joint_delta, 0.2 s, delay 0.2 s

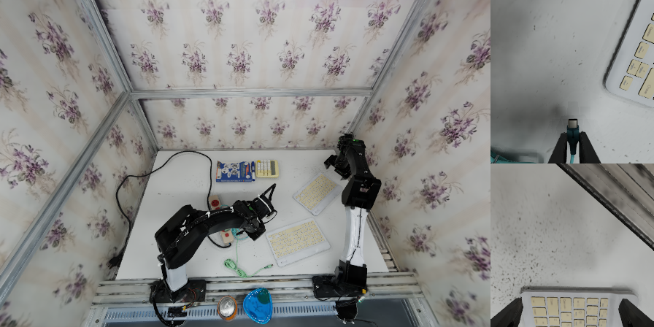R joints -14 153 149 -77 4 37, 519 -444 51, 13 -9 -99, -78 -62 -5, 90. L joints -53 104 65 -37 0 -1, 217 9 38, 14 -18 -97, -80 -60 -1, 9. Camera -131 71 892, 65 -3 -76, -3 -100 1

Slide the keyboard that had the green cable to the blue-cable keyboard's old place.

R494532515505529517500 L500500500500500500491
